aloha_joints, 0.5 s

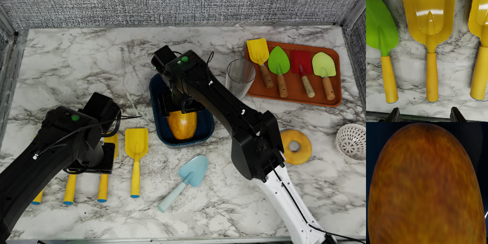R joints 36 153 144 -78 -1 26, 419 -1 33, 4 3 -100, 17 -99 -2, 78. L joints -24 88 65 -70 -6 -21, 234 218 116, 0 12 -99, -6 -99 -12, 49. Camera 8 7 881, 41 -1 -91, -3 -100 0
[-0.425, 1.530, 1.140, -1.222, -0.105, -0.361, 0.54, 0.622, 2.670, 2.518, -1.364, -0.010, 0.459, 0.85]

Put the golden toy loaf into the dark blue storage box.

[-0.425, 1.530, 1.140, -1.220, -0.105, -0.361, 0.54, 0.621, 2.656, 2.535, -1.378, -0.008, 0.459, 1.00]
